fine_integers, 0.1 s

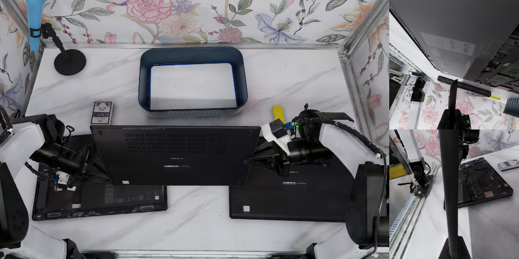R 250 -138 172, -10 97 -21, 96 4 -28, 6. L 220 232 95, -18 -72 -67, 96 2 -28, 6. Camera 1 -5 862, 43 0 -90, 1 -100 0
25018,-13821,17241,-14364,-11838,-8343,558,22019,23156,9523,16800,19462,-10237,617

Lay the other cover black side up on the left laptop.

23313,-13548,17228,-15188,-9517,-5564,0,17562,23079,9591,15601,21306,-13774,0
